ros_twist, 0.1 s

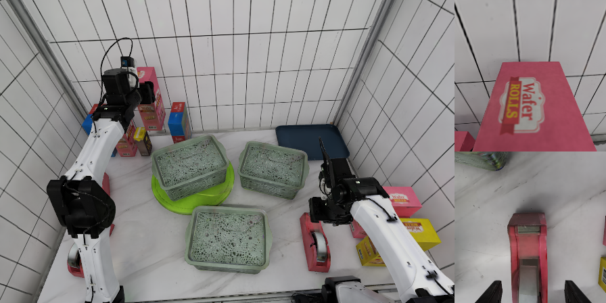R 216 -309 137, 23 -5 -97, -13 -99 2, 56. L 641 252 351, 97 -6 -25, -6 -100 -1, 62. Camera -94 -15 818, 66 -2 -75, -6 -100 -2

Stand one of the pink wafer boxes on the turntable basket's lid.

right_twist: {linear: {x: 0.001, y: -0.006, z: -0.004}, angular: {x: -0.04, y: 0.02, z: -0.04}}
right_gripper: {position: 0.056}
left_twist: {linear: {x: 0.000, y: 0.000, z: 0.000}, angular: {x: 0.00, y: 0.00, z: 0.00}}
left_gripper: {position: 0.051}
